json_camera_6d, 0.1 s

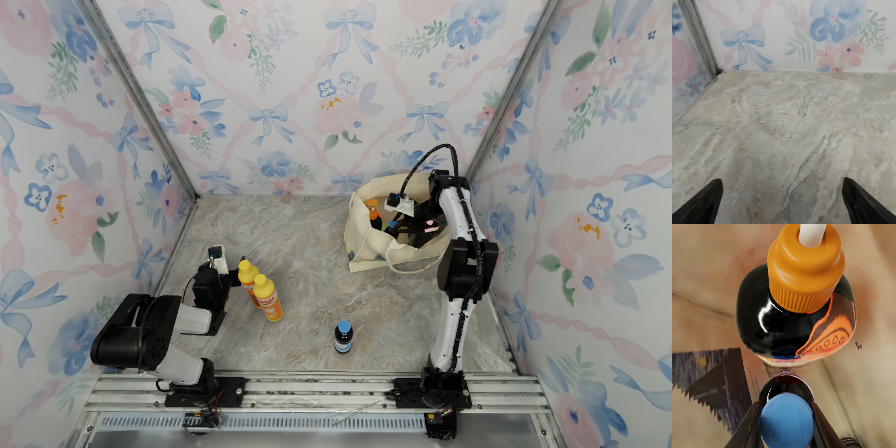R 194 6 913, -65 38 66, 16 -78 60, 31. L -355 122 924, -10 -56 82, 100 -6 8, 92. Camera 889, 1 -63 -78
{"right": {"position": [0.194, 0.006, 0.913], "rotation": [-0.747, -0.493, -0.447, 0.159, -0.785, 0.599], "gripper": 0.031}, "left": {"position": [-0.355, 0.122, 0.924], "rotation": [-0.003, -0.827, -0.562, 0.995, -0.057, 0.078], "gripper": 0.092}}

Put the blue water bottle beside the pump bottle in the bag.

{"right": {"position": [0.194, 0.015, 0.931], "rotation": [-0.742, -0.499, -0.449, 0.141, -0.770, 0.622], "gripper": 0.050}, "left": {"position": [-0.355, 0.121, 0.924], "rotation": [-0.003, -0.827, -0.563, 0.995, -0.057, 0.078], "gripper": 0.092}}
